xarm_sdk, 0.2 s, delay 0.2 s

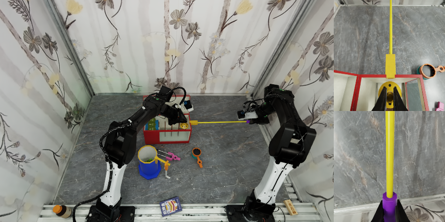R 420 -401 137, 16 11 -98, 99 3 17, 15. L 414 -32 157, 3 -76 -65, -100 -3 0, 11. Camera -123 75 891, 63 -2 -77, -1 -100 1
right.set_servo_cartesian([420.3, -401.5, 136.9, 170.3, -5.7, 92.7])
right.set_gripper_position(136)
left.set_servo_cartesian([413.9, -32.2, 157.4, -179.6, -49.5, -88.5])
left.set_gripper_position(100)

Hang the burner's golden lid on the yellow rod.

right.set_servo_cartesian([421.9, -380.1, 135.3, 170.3, -6.2, 93.2])
right.set_gripper_position(5)
left.set_servo_cartesian([414.1, -32.0, 157.2, -179.6, -49.4, -88.5])
left.set_gripper_position(5)
